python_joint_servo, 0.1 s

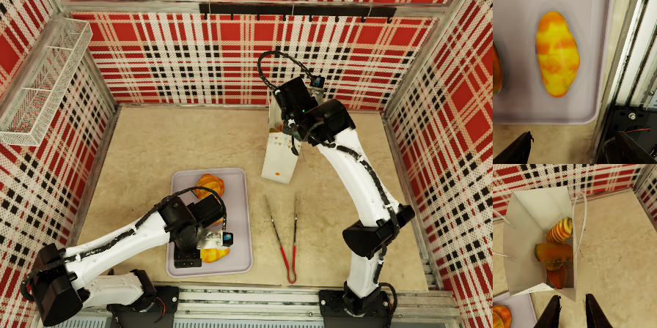R joints 35 110 135 -84 33 41, 395 -141 350, 67 -20 -72, -29 -96 0, 22. L joints -52 70 55 -76 -1 33, 113 163 127, 0 2 -100, -100 -9 0, 75. Camera -125 15 970, 53 0 -85, 2 -100 1
right.servo_j([0.605, 1.912, 2.355, -1.465, 0.582, 0.724])
right.gripper.move(0.022)
left.servo_j([-0.906, 1.217, 0.963, -1.320, -0.014, 0.572])
left.gripper.move(0.075)

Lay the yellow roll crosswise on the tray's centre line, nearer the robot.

finish()
